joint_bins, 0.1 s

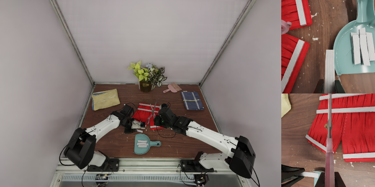R joints 48 78 56 -29 7 54, 256 -42 161, 50 40 -77, 0 -89 -46, 9. L joints -30 84 50 -41 25 63, 215 99 83, -1 -48 -88, -99 10 -4, 12. Camera -98 64 895, 63 0 -78, 0 -100 0

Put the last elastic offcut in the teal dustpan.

128 128 128 128 128 128 0 119 118 118 133 127 115 21
